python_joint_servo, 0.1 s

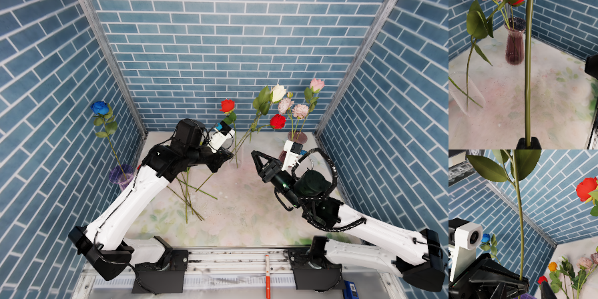R joints 59 54 47 16 21 43, 229 -45 413, 78 60 14, 50 -49 -71, 28. L joints -35 73 87 -47 24 6, 255 44 380, 40 -77 -51, -85 -52 12, 4. Camera -145 73 876, 65 -2 -76, -1 -100 1
right.servo_j([1.032, 0.938, 0.823, 0.275, 0.362, 0.744])
right.gripper.move(0.028)
left.servo_j([-0.608, 1.278, 1.521, -0.824, 0.414, 0.111])
left.gripper.move(0.004)

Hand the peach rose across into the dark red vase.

left.servo_j([-0.607, 1.270, 1.522, -0.824, 0.417, 0.117])
left.gripper.move(0.000)
